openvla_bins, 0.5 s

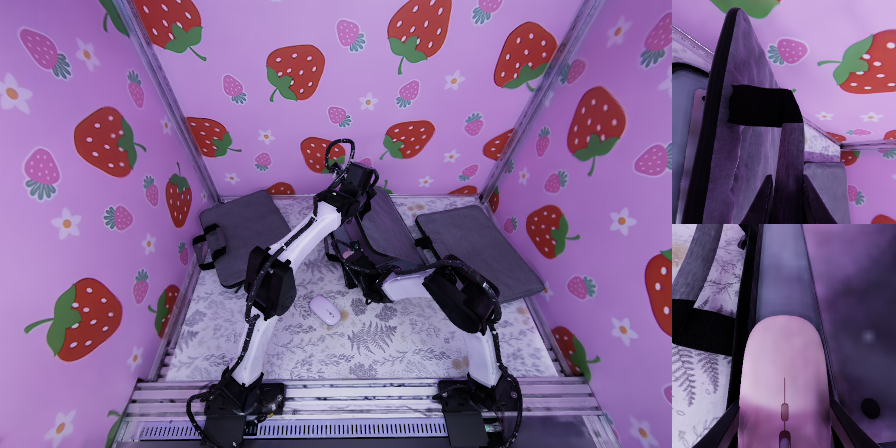R 66 157 986, -19 -12 97, 96 -23 16, 58. L 83 -104 899, 26 -26 93, 72 -59 -37, 20. Camera 879, -1 -64 -77

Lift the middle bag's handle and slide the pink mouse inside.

128 128 128 128 128 128 141 128 128 128 128 128 128 37
